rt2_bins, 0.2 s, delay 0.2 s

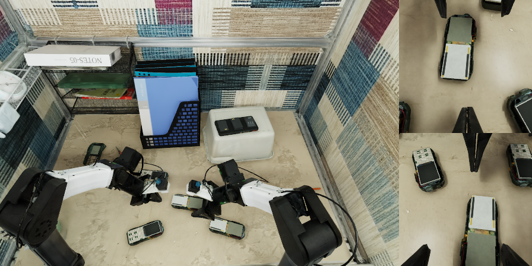R 252 -40 62, -3 78 -63, 100 2 -3, 79. L 265 96 51, -2 -65 -76, -100 3 1, 0. Camera -101 -67 879, 64 3 -77, 6 -100 1

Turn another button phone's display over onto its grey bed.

0 130 125 127 128 128 126 26 131 127 127 130 129 127 255
